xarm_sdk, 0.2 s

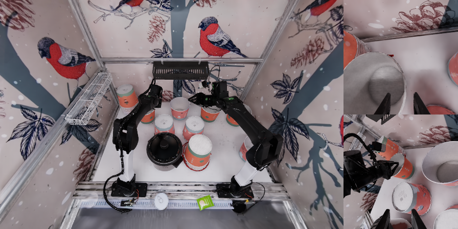R 422 -58 323, 48 76 -44, 36 -63 -69, 26. L 530 192 193, 68 11 -73, -1 -99 -15, 27. Camera -152 55 849, 66 1 -75, 1 -100 0
right.set_servo_cartesian([422.3, -57.9, 322.5, -122.9, -35.2, -11.6])
right.set_gripper_position(246)
left.set_servo_cartesian([530.0, 192.3, 193.2, -168.2, -41.8, -8.4])
left.set_gripper_position(253)

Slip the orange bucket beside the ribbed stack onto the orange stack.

right.set_servo_cartesian([414.3, -68.7, 341.1, -112.5, -24.0, -21.9])
right.set_gripper_position(251)
left.set_servo_cartesian([526.8, 195.5, 190.2, -164.4, -40.2, -10.1])
left.set_gripper_position(254)
